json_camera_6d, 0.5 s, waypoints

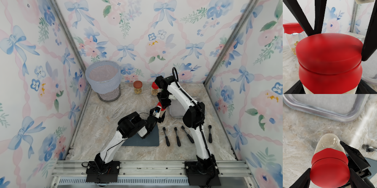R 161 78 923, 0 63 77, 29 74 -61, 64. L 151 131 974, 52 -62 59, 85 41 -33, 74. Camera 901, 1 -63 -78
{"right": {"position": [0.161, 0.078, 0.923], "rotation": [0.956, -0.225, 0.189, 0.294, 0.739, -0.606], "gripper": 0.064}, "left": {"position": [0.151, 0.131, 0.974], "rotation": [0.041, -0.671, -0.741, 0.851, 0.412, -0.326], "gripper": 0.074}}

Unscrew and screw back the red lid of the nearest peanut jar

{"right": {"position": [0.161, 0.078, 0.923], "rotation": [0.958, -0.220, 0.184, 0.287, 0.741, -0.607], "gripper": 0.088}, "left": {"position": [0.151, 0.130, 0.974], "rotation": [0.040, -0.670, -0.741, 0.847, 0.417, -0.331], "gripper": 0.033}}
